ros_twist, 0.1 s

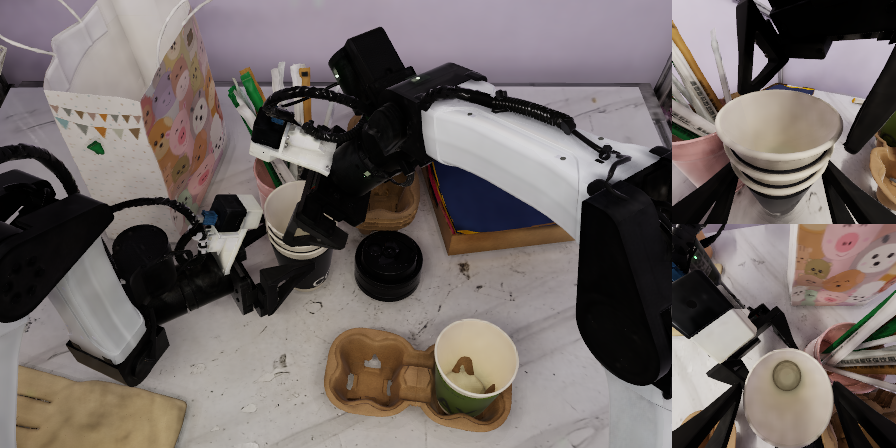R 360 21 151, 11 63 -77, 99 -17 0, 93. L 351 41 88, 53 -85 -7, -85 -53 2, 77. Camera -104 -30 722, 61 2 -79, 2 -100 -1

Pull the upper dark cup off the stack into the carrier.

right_twist: {linear: {x: -0.003, y: -0.002, z: -0.002}, angular: {x: 0.00, y: 0.00, z: 0.00}}
right_gripper: {position: 0.093}
left_twist: {linear: {x: 0.000, y: 0.000, z: 0.000}, angular: {x: 0.00, y: 0.00, z: 0.00}}
left_gripper: {position: 0.075}
